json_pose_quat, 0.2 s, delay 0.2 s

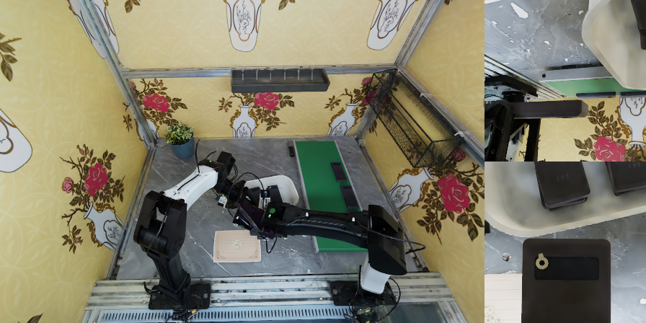R 210 14 120, 46 -2 -89, -4 -100 1, 47. L 264 54 154, -23 -72 -66, 96 -30 0, 19. Camera -119 85 871, 64 0 -77, -2 -100 -2
{"right": {"position": [0.210, 0.014, 0.120], "rotation": [0.008, 0.971, -0.020, 0.239], "gripper": 0.047}, "left": {"position": [0.264, 0.054, 0.154], "rotation": [0.243, 0.732, 0.541, -0.334], "gripper": 0.019}}

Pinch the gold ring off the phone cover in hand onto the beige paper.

{"right": {"position": [0.214, 0.011, 0.129], "rotation": [0.014, 0.966, -0.031, 0.255], "gripper": 0.003}, "left": {"position": [0.268, 0.032, 0.153], "rotation": [0.251, 0.725, 0.545, -0.338], "gripper": 0.020}}
